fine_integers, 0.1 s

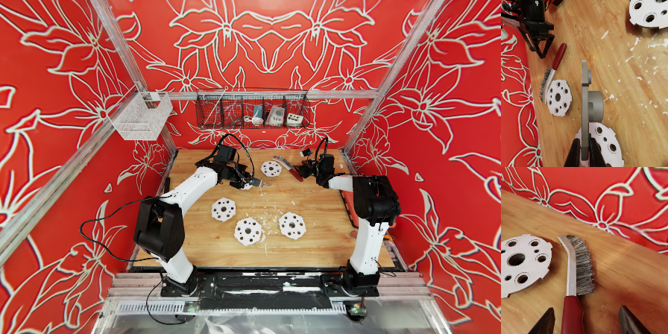R 550 -209 84, 77 44 -46, 52 -85 6, 58. L 384 67 179, 29 -65 -70, -74 30 -60, 6. Camera -60 64 791, 64 1 -76, 0 -100 -1
55035,-20907,8415,-23949,-7259,-14791,5756,38425,6743,17884,13721,-24827,11930,568

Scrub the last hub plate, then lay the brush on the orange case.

54315,-20920,6247,-24155,-7076,-13630,5646,40090,3882,17192,13183,-26511,13637,0
